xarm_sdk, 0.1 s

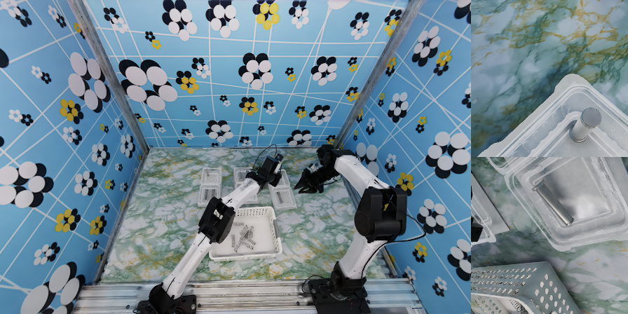R 356 -246 141, 5 52 -85, -50 -72 -48, 24. L 505 -186 61, 56 -54 -63, -70 -72 -1, 11. Camera -74 84 878, 66 -7 -75, -10 -99 1
right.set_servo_cartesian([356.5, -245.5, 141.4, -150.8, 12.9, -27.5])
right.set_gripper_position(219)
left.set_servo_cartesian([505.5, -185.6, 61.4, -179.2, -51.0, -44.7])
left.set_gripper_position(97)

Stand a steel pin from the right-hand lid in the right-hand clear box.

right.set_servo_cartesian([356.5, -245.3, 141.5, -150.8, 12.9, -27.6])
right.set_gripper_position(217)
left.set_servo_cartesian([506.9, -187.5, 57.5, -179.9, -51.2, -44.1])
left.set_gripper_position(0)
